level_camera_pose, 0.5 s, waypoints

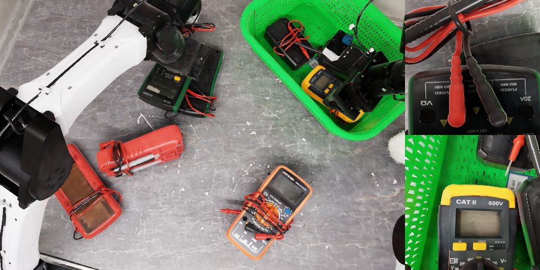R 290 672 305, -35 90 28, 65 2 76, 83. L -47 686 375, 16 95 26, 91 -5 -41, 83. Camera 750, 0 96 29, 100 0 0
R573668326465590528565502576083 L488671344516595526591495459083

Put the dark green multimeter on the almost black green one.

L498671346506595530597501477077
